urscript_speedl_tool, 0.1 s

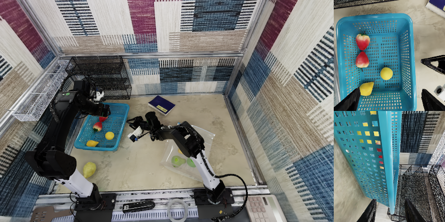R -252 772 509, -94 19 27, -18 -98 6, 40. L -378 631 492, 6 91 41, 99 0 -14, 87. Camera 883, -2 79 62, 100 2 0

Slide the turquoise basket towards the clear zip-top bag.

speedl(in_tool([0.028, 0.011, 0.052, 0.00, 0.00, 0.00]), a=5) # right
rq_move(144) # right
speedl(in_tool([0.000, 0.000, 0.000, 0.00, 0.00, 0.00]), a=5) # left
rq_move(11) # left
